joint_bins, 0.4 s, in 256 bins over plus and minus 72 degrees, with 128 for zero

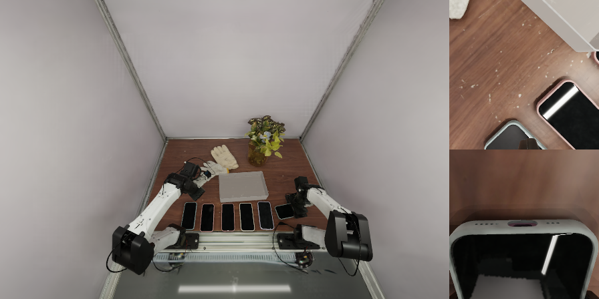R joints -7 71 32 -52 0 73, 158 -322 16, -2 0 -100, -98 -18 2, 78. L joints -20 65 53 -61 8 24, 210 205 140, 23 -23 -95, -71 -70 0, 0. Camera -132 59 893, 65 1 -76, 0 -100 -1

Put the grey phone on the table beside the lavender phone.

130 126 131 123 128 130 255 128 128 128 128 128 128 0
